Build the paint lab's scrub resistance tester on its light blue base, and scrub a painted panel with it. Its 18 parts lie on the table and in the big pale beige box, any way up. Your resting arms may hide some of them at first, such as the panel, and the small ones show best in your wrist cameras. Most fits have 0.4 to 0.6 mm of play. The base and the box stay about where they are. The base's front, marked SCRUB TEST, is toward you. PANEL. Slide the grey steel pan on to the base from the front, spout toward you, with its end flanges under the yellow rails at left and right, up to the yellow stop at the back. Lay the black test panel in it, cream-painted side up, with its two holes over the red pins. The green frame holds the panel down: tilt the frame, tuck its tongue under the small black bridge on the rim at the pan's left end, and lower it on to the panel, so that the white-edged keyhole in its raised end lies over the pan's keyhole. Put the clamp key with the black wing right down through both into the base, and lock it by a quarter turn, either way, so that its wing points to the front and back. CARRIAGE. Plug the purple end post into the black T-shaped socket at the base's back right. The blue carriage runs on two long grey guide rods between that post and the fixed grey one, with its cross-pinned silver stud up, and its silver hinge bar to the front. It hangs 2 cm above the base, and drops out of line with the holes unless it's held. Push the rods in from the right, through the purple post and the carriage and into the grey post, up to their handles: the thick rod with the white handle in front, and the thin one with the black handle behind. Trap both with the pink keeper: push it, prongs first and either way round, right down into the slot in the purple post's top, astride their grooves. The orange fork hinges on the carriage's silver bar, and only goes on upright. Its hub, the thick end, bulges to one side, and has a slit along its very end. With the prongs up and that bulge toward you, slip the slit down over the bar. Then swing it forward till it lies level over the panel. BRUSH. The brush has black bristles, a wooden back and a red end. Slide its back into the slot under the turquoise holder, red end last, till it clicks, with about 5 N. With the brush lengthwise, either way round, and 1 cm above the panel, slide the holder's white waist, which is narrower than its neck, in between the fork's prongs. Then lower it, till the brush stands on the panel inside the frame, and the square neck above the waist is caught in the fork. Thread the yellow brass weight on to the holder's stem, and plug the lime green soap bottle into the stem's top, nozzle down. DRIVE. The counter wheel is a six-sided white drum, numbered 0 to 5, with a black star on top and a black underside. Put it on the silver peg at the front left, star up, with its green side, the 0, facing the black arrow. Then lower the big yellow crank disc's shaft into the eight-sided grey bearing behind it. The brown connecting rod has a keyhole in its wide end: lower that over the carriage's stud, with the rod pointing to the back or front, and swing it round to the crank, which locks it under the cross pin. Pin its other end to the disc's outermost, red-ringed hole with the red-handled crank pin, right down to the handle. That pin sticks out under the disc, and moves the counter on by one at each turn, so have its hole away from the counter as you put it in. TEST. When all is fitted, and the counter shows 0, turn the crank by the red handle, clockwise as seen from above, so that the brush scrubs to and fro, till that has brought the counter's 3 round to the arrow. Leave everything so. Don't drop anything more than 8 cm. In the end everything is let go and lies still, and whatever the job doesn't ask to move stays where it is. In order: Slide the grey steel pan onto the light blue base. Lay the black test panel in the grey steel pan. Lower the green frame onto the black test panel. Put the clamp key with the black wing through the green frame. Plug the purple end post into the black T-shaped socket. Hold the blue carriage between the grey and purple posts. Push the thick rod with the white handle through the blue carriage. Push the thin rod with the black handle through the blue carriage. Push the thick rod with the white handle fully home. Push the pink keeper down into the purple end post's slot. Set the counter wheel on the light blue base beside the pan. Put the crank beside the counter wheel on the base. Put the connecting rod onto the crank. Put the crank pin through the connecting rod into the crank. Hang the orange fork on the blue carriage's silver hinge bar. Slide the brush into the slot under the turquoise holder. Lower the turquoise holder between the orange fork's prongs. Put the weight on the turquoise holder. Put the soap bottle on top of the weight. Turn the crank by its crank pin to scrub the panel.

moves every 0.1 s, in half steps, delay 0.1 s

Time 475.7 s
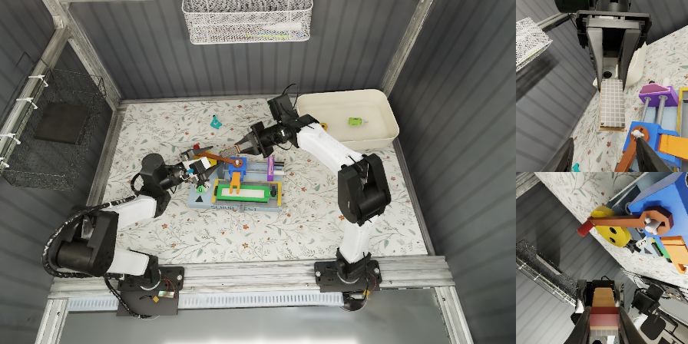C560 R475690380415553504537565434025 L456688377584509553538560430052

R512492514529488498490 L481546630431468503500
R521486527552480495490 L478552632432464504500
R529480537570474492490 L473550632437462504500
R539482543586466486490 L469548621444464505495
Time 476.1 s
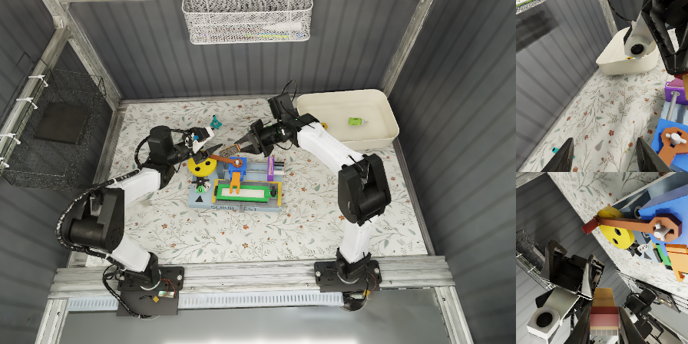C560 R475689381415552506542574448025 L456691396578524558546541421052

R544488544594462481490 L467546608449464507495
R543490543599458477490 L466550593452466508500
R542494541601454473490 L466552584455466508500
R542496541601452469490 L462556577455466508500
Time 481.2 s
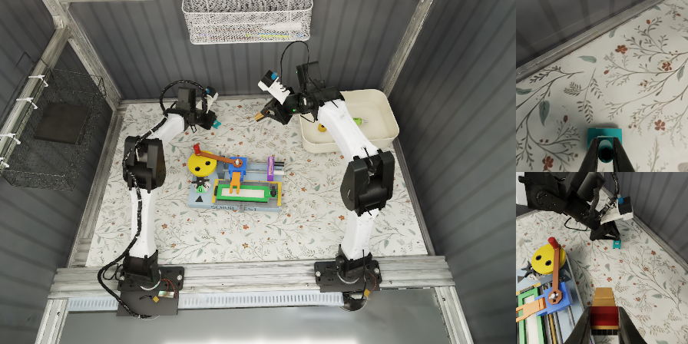C560 R496676408424555536546506589025 L444726446541570559582501443011

L498502496498500501490
L498502496
L498502496
L498502496
L498502496
L498502496
L498502496
L498502496
L498502496
L500502496
L498502496
L498504496
L498502496
L500502496
L500502496
L498502496
L501502497
L501502497
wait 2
L498488496
L496476493
L513444477492496486490
L530412463488494470490
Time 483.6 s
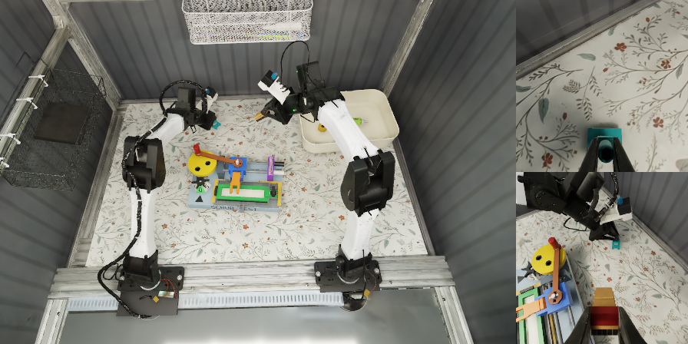C560 R496676408424555536546505589025 L444725444540572557583499443011

L562382446479488448490
L596352438475486427490
L617334431469484417490
L623334425462484412490
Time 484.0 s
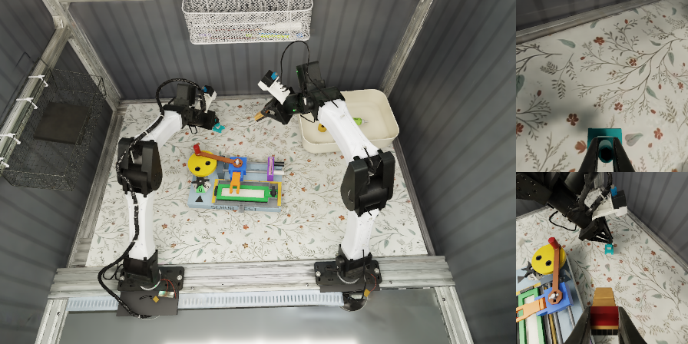C560 R496676408424555536546505589025 L452714433552571548584470454011

L615340432464488420490
L607346436466492428490
L587364451476498442490
L575374462486500453490
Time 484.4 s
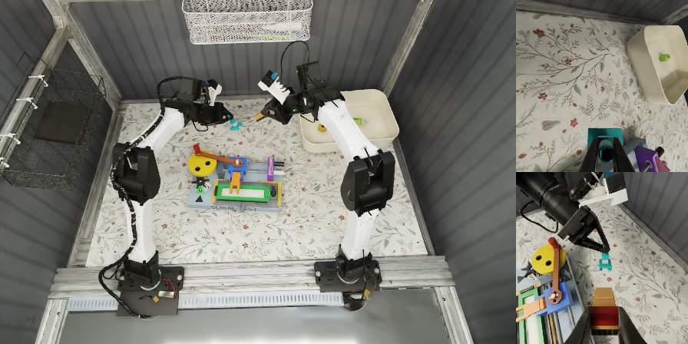C560 R496676408424555536546505589025 L466700423568562539573440469011

L556388482499502464490
L540392494507504471490
L528402506516504478490
L519410510517504482490
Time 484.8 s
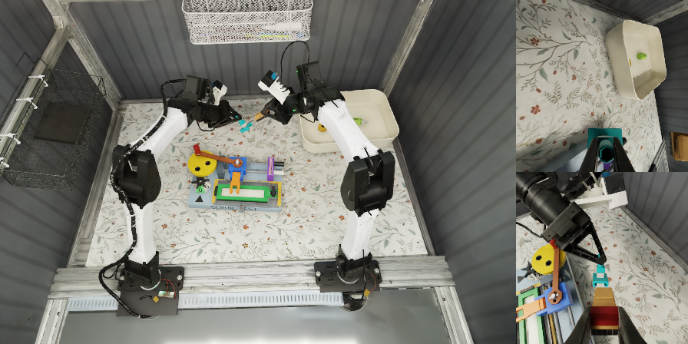C560 R496676408424555536546505589025 L473694417574558533566428478011

L516418512521504484490
L516420512522504486490
L516418514522504486490
L516418514524504485490
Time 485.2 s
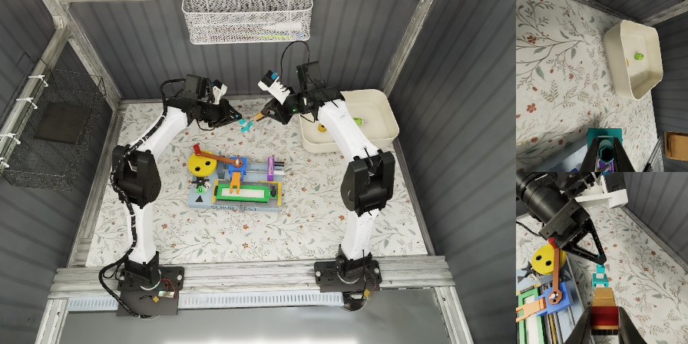C560 R496676408424555536546505589025 L473694417575558533565427480011

L514424513523504488490
L510444510518504491490
L507468510512504493490
L504494507
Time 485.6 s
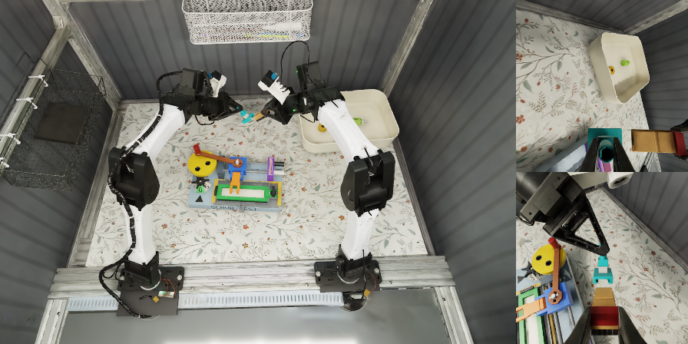C560 R496676408424555536546505589025 L474684419578550536561426472011

L501512502
L498516501
L498518501
L497518499
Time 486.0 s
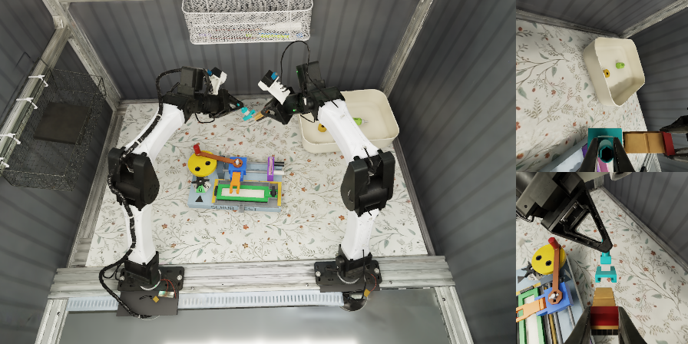C560 R496676408424555536546505589025 L475682419579548537559426469011

L497518499
L497518499
L497516499
L498512501
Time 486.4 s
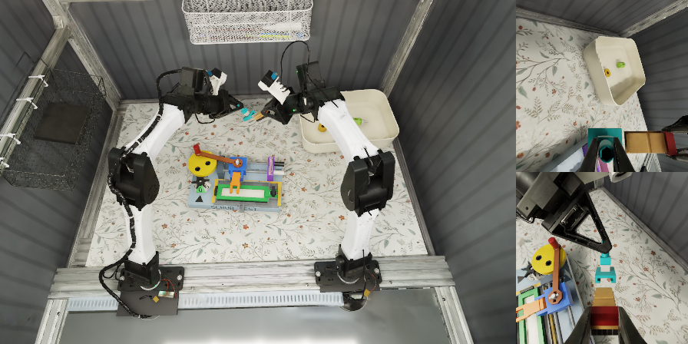C560 R496676408424555536546505589025 L475683419579548537559425470011

L500508500
L500508500
L500508500
L498506501
L499506503
L501504502
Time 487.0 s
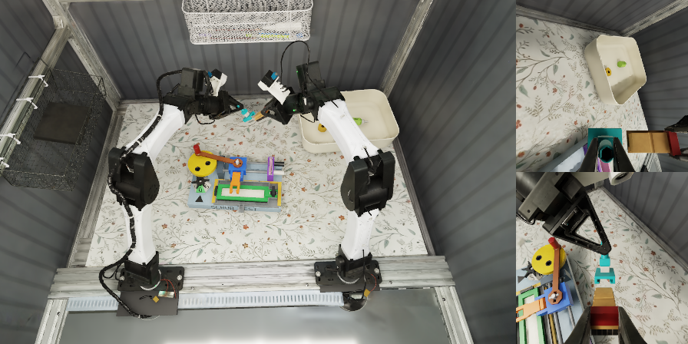C560 R496676408424555536546505589025 L475683419579549536560426470011

L501504502
R496502505 L501504502
R490504507502502504490 L499504503
R489502508 L501504502
R490504507 L499504503
R493498508
R495498507
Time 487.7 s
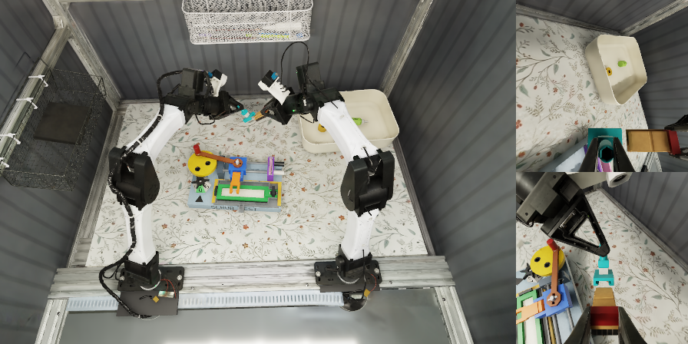C560 R495676409424553537547506588025 L475685419579549536560426471011

R496500505 L500496500
R496502505 L500494500
R496502505 L500494500
R497502504 L500494500
R496502502 L500494500
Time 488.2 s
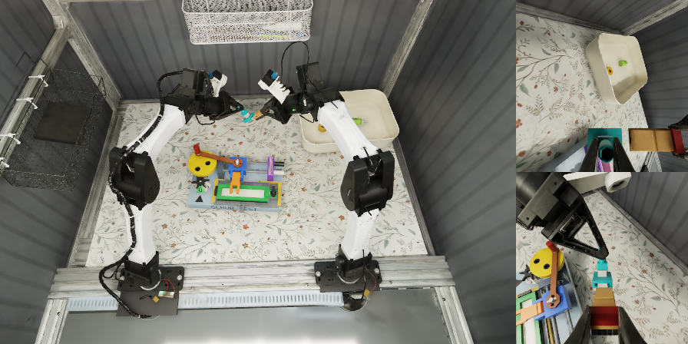C560 R495676410424553537547505588025 L475685419579550536560425471011

R496504502 L500494500
R498504501 L498494501
R498504501 L500494500
R498504501 L500496500
R498504501 L500496500
R499504503 L498496501
R499504503
R501504502
R501504502 L500496500
R501504502
R501504502
R501504502
R501504502
R501504502
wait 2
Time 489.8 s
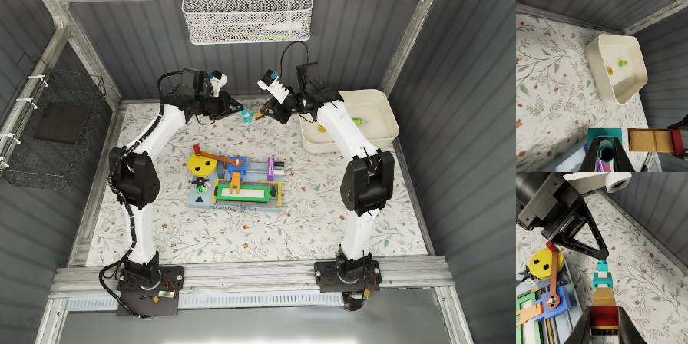C560 R495676410424553538547505588025 L475685419579550536560426471011

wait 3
R497500499
R494502497
R494502497
R495502498
R499502498
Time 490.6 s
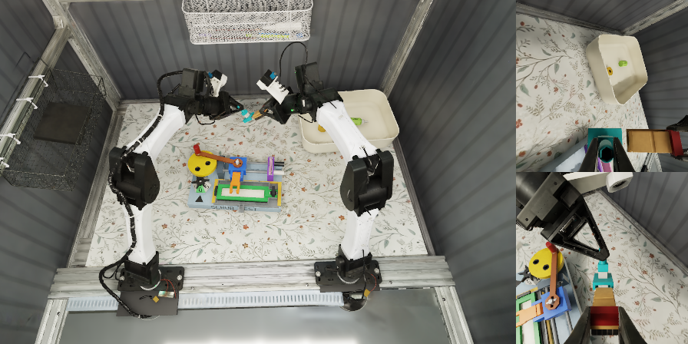C560 R494676410424553538547505588025 L475685419579550536560426471011

hold
hold
hold
hold
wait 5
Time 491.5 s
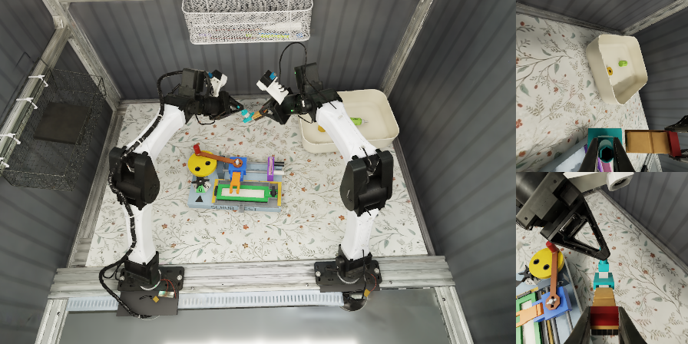C560 R494677410424553537547505588025 L475685419579550536560426471011

hold
R497502499
R496504500
R494506501499500503490
R490506503
R490506503
R488508502
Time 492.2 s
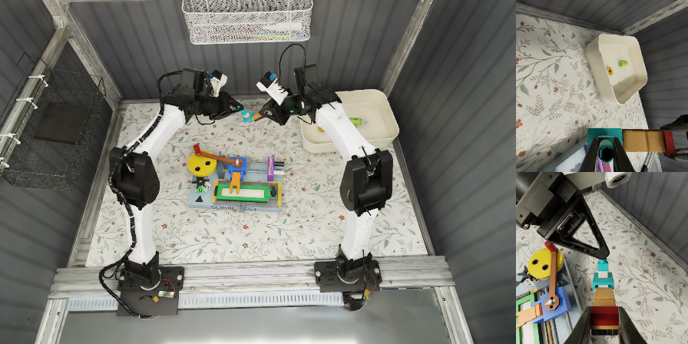C560 R494678410424553538548506588025 L475685419579550536560426471011

R490508503
R492508502
R494506501
R494508501
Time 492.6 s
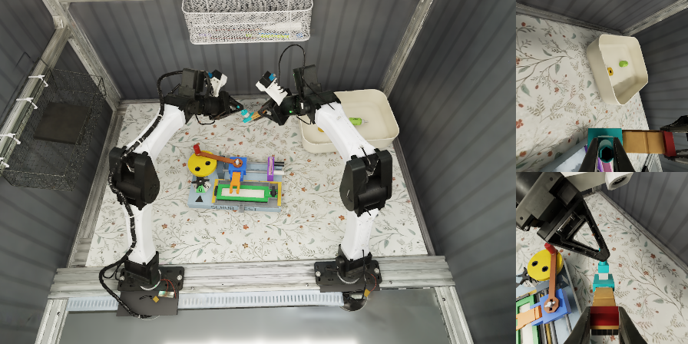C560 R493678410424552538548506588025 L475685419579550536560426471011

R494508501
R494508501
R494508501
R496506500 L502496499
R495506498 L503498496
R496506497 L503496496
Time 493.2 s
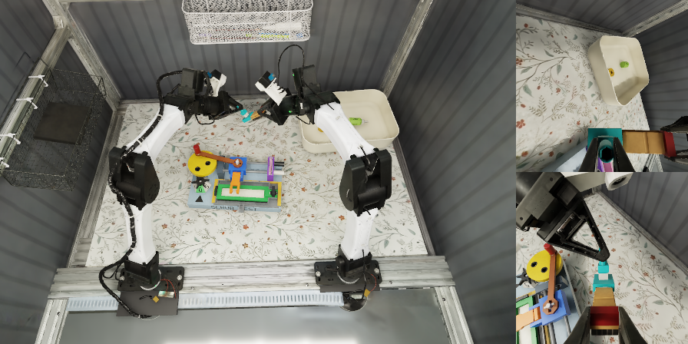C560 R493678411423552538548505588025 L474685420578550537561426471011

R498506496 L504498495
R499506498 L504496495
R499504498 L505496497
R498504496 L505496497
R499504498 L505496497
R499504498 L505496497
R499504498 L505496497
R499504498 L505496497
R499504498 L505496497
R501504497 L505496497
L505496497
L504496498
L505496497
L504496498
L504496498
R503500496 L504496498
R504496495 L504496498
R503498496 L504496498
R501502497 L504496498
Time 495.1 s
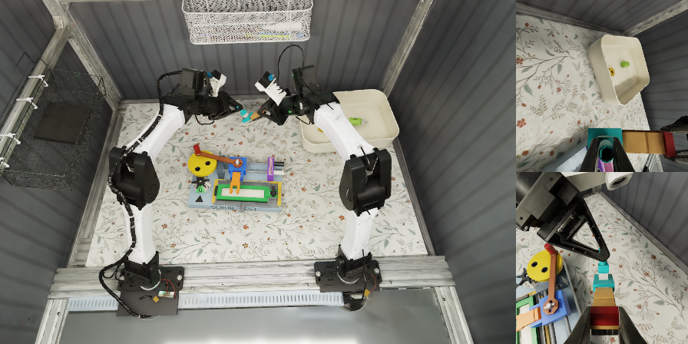C560 R493678410423552538547506588025 L474685419578550537561426471011

R499504498 L503496501
R497506499 L503496501
R497506499 L503496501
R497506499 L503496501
R497506499 L503496501
R497506499 L503496501
R497506499 L503496501
R497506499 L503496501
R497506499 L503496501
R497506499 L503496501
R501502497 L502496499
R504498495 L503496501
R503502496 L502496499
R501504497
R499506498
R497508499
R497508499
R497508499
R497508499
R497508499
R497508499
R497508499
R497508499
R497508499
R504498498
R509488495
R507490496
R507492496
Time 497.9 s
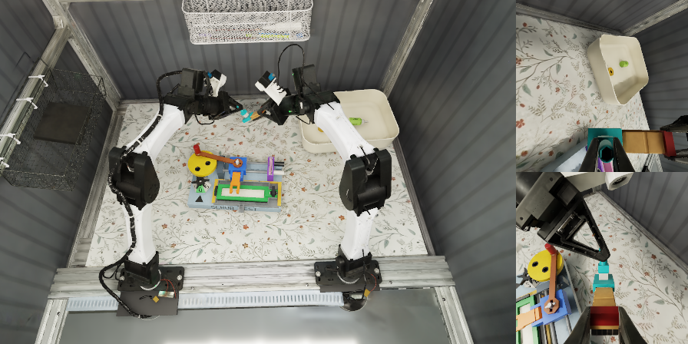C560 R493678410424552538547506588025 L474685419579550536560426471011

R505496497
R505496497
R505496497
R505496497
R505496497
R505496497
R505496497
R504496495
R504500498
R500504500
R497506499
R496508502
R496510502
R495512503
R492512502
R494512501
R494510501
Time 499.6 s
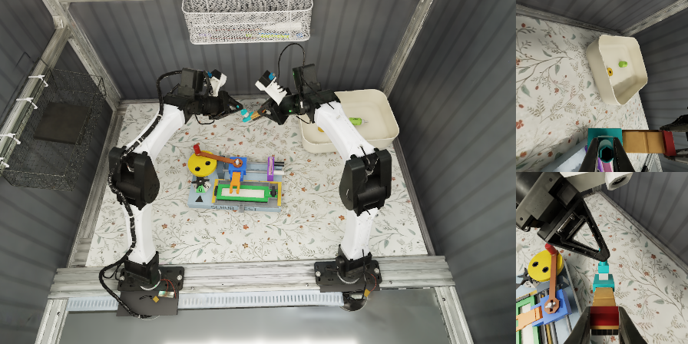C560 R493678410424552538548506588025 L474684419579549536560426471011

R494510501
R494510501
R494510501
R494510501
R494510501
R499506498
R503502496
R501504497
R497506499
R496508500
R496512500
R496512500
R496510500
R496512500
R496510500
R496510500
R496510500
R496512500
R496512500
R501502497
R507492496
R507492496
R507492496
R507492496
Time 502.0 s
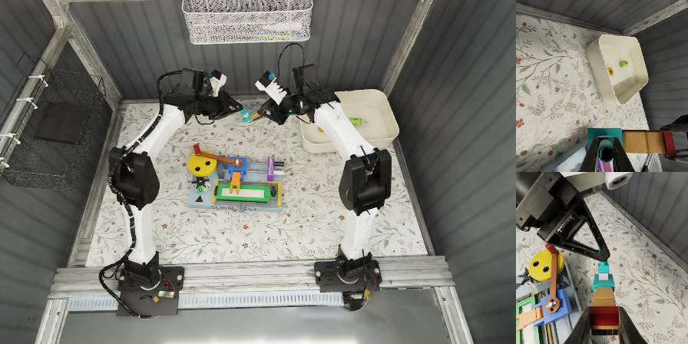C560 R493678410424553537547507588025 L474685419579550536560426471011

R505494497
R505494497
R505494497
R505494497
R504494498
R504494498
R504494498
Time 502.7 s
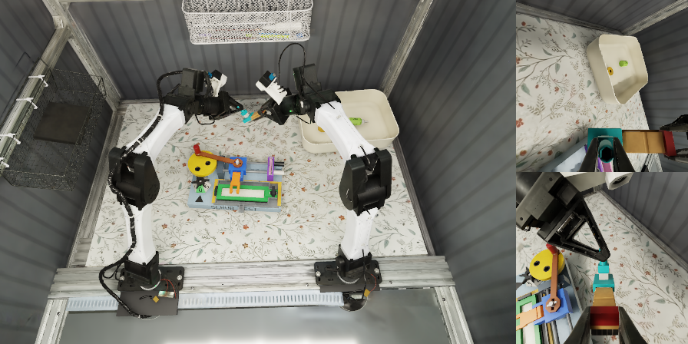C560 R493678410423553537547507588025 L475684419579550536560426471011

R504494498
R502494499 L497502504
R502496499 L497502504
L498504505
L497504504
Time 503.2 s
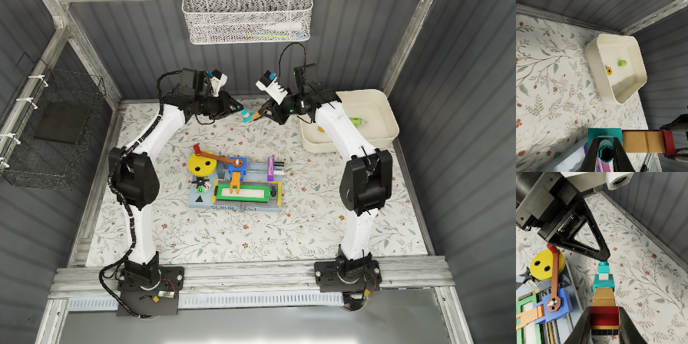C560 R493677410423552537547507588025 L475684419579549536560426470011

L496506505
L496506505
L497506504
L497506504
L496506505
L497506504
L497506504
L497506504
L497506504
L497506504
L497506504
L497506504
R499502503499500498490 L497506504
R496504502 L497506504
R495506503 L497506504
R493510504 L497506504
R491508505 L496508500
R489510506 L496508500
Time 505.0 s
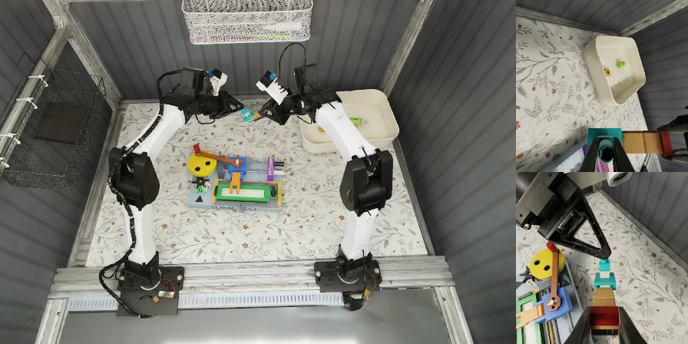C560 R494677410424553537547507588025 L475683419580548536559425470011

R489510506 L497508499
R489510506 L497508499
R489510506 L497508499
R489510506 L497508499
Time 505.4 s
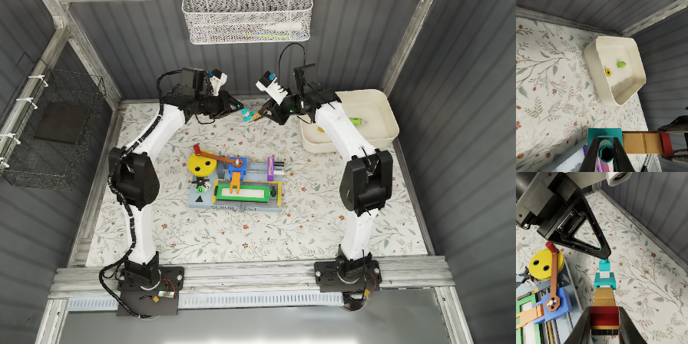C560 R494677410424553538548506588025 L475683419579549537560426470011

R491510505 L499508498
R491510505 L501506497
R495508503 L501506497
R496506502 L504504498
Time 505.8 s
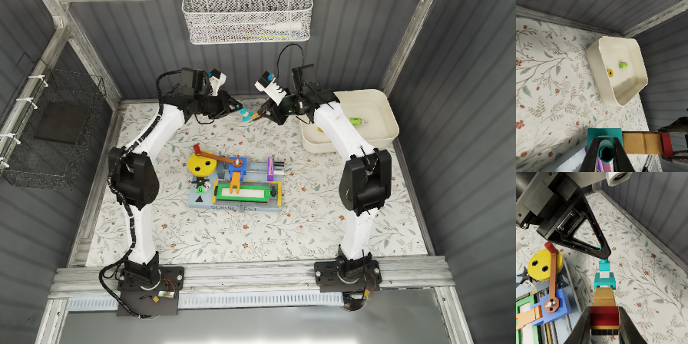C560 R493678410424553538547506588025 L474684420578550538561426471011

L505502497
L507500496
L507500496
L504500500
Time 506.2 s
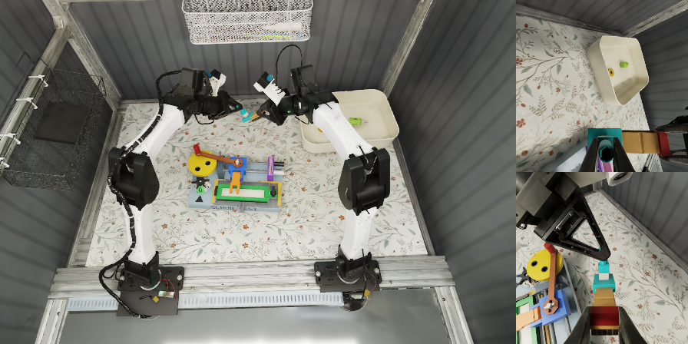C560 R492679411424553537547506588025 L474684419579550537560426471011

R506490499 L499502503
R507486501 L492504506
R507486501 L494506506
R507486501 L494506506
R506486499 L496506505
R504486498 L496506505
R502486499 L497506504
R501486497 L497504504
R501486497 L497504504
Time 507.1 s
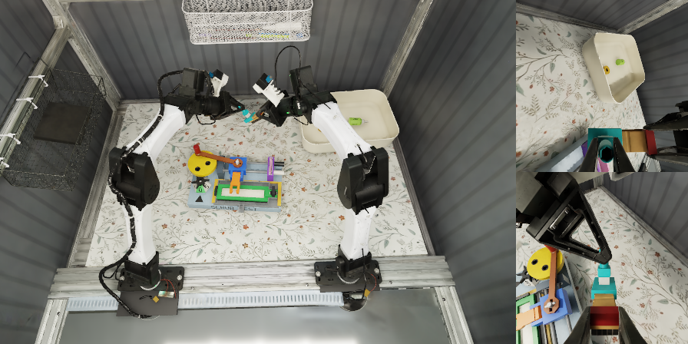C560 R492681410424554536547507588025 L476684418580549535559425469011

R501486497 L496504505
R501486497 L496504505
R501486497 L496504505
R499488498 L497504504
R500488500 L497504504
R498492501 L496504502
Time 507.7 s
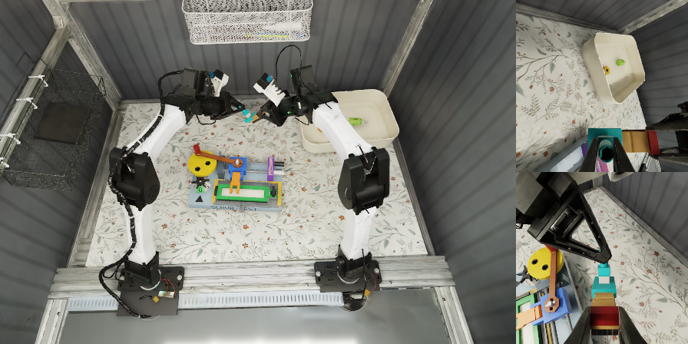C560 R492680410424554537547507588025 L476684418580549535559425469011

R498494501 L496504502
R498496501 L497504499
R498496501 L497504499
R507492496503500505490 L497504499
R514488492506500511490 L497504499
R511490492506500511490 L497504499
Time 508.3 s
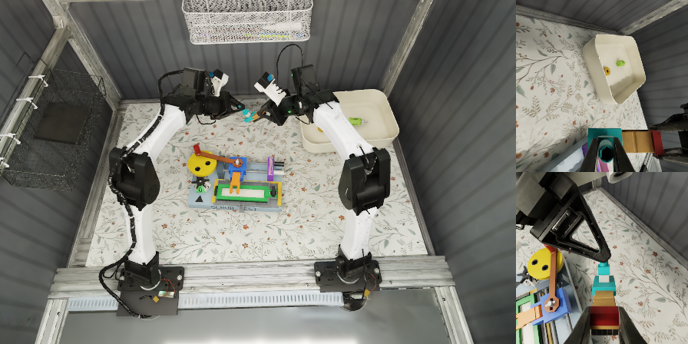C560 R493679410424553537548507588025 L476684419580549536559425470011

R507492487507498512490 L499504498
R506498494506498511490 L501504497
R510508497504500512490 L504502495
R511510503505502509490 L506502494
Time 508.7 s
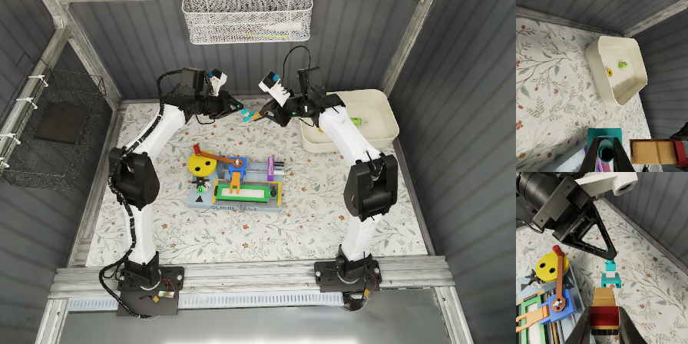C560 R494675407421548538547507588025 L475684419579549537560426470011

R503510510504502507490 L506502494
R492506515 L506502494
R490508515 L506502494
R494512514 L506502494
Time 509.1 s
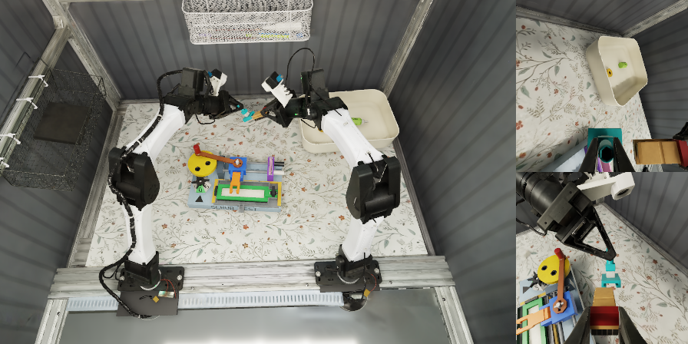C560 R495674407420545539547508588025 L475684419579549537560426470011

R499514514 L504502495
R499514514 L503500496
R499514514 L503500496
R499516514
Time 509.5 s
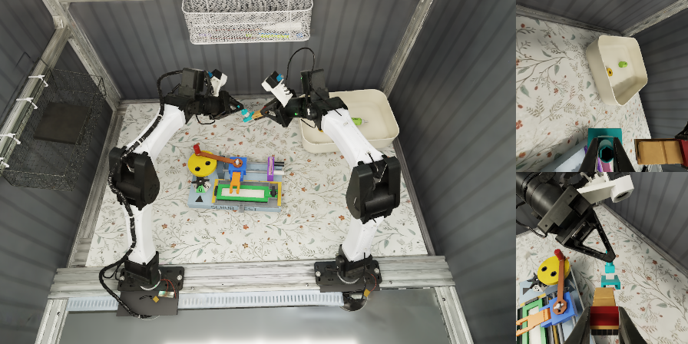C560 R495674407419544539547508588025 L475684419579549537560426471011

R498516513
R498520510
R499522507
R500524504
